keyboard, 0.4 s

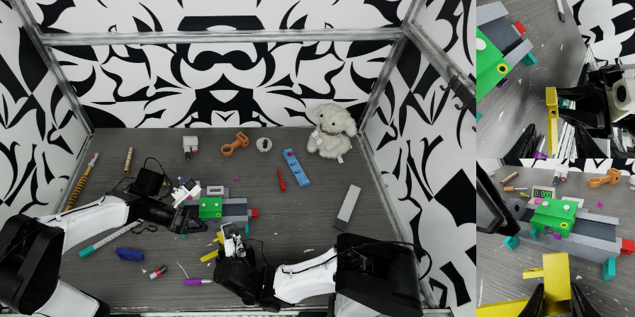R -36 781 329, -35 47 81, 93 7 37, 26. L -104 732 361, 88 47 -10, 36 -78 -51, 37. Camera 861, 0 77 64, 100 0 0

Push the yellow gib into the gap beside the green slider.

R> a4 f3 s7 e1 j2 x15 L> x1
